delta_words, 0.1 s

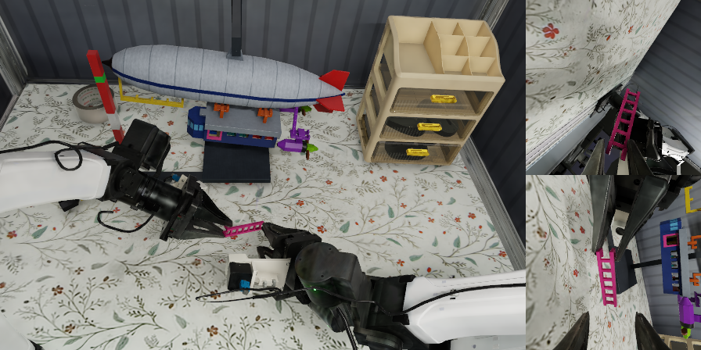R 35 579 330, -53 36 77, 15 -85 50, 39. L -40 585 356, 88 44 -17, 47 -77 44, 19. Camera 696, 4 78 63, 100 -5 0

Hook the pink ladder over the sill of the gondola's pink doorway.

R close 1 L left 8 up 8 near 8 tipnear 10 ccw 2 tipright 2 close 13
